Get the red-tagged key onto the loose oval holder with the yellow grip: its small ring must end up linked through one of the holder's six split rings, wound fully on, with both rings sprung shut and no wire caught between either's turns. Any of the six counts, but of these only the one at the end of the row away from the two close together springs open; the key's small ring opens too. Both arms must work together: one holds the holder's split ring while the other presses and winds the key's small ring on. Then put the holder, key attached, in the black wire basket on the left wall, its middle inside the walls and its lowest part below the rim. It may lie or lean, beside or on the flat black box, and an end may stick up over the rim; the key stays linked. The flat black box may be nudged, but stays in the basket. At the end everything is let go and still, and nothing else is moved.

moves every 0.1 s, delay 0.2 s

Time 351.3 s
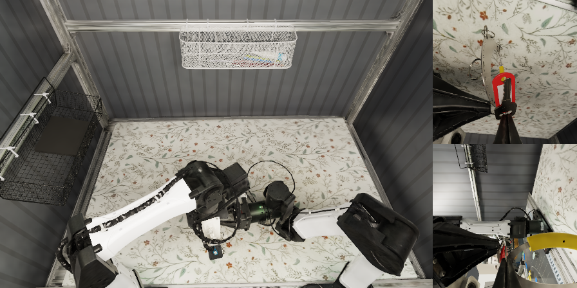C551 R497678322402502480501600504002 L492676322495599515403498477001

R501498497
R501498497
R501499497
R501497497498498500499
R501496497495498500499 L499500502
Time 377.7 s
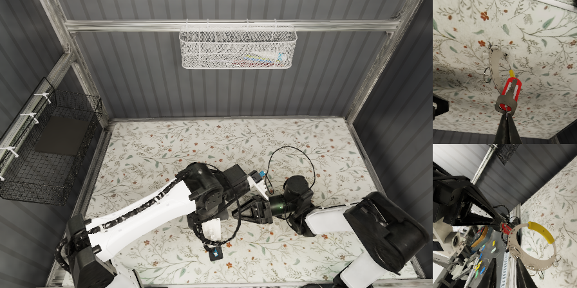C551 R511679327403500478486577562023 L492676322495599516403499477002

R513504496497499498500
R511504496496499498500
R508506496496499498500
R506506494496499498500
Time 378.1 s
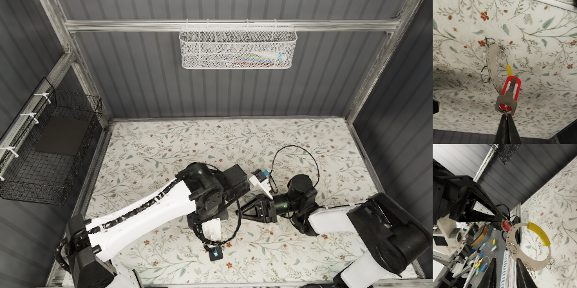C551 R514679328403500477485576563023 L492676322495599516403499477002

R505505495496500498500
R505505495496500498500
R504505496496500498500
R503504497496500498500
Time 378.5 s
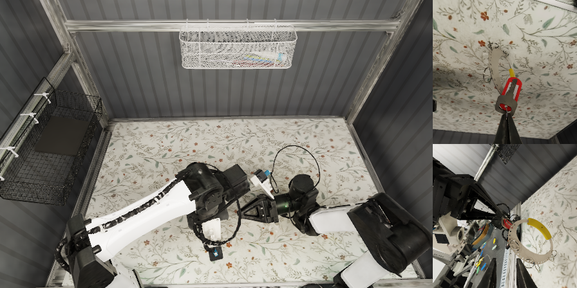C551 R515679327403500477485576563023 L492676322495599516403499477002

R502503498497500499500
R501501499
hold
hold
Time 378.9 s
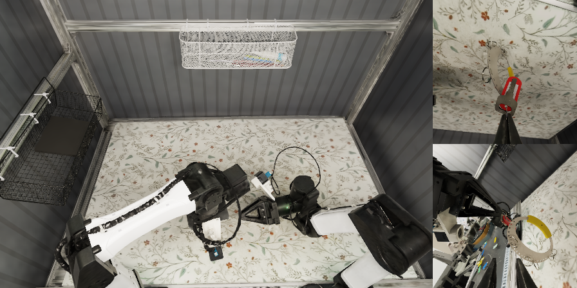C551 R516680327403501477486578561023 L493676322496599516403499477002

hold
hold
L494489504501494494499
L488478507502489488499
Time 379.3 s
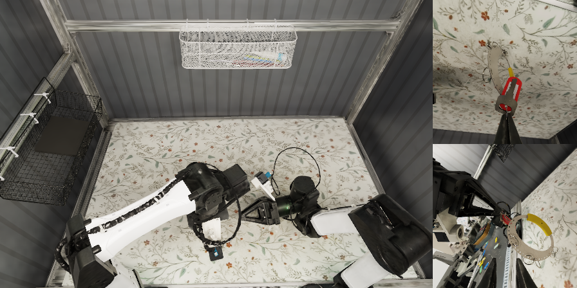C551 R516680326403501477486579560023 L493676322496599516403499477002

L483467510504484482499
L482459510505482478499
L483458509506483477499
L485461509505483478499
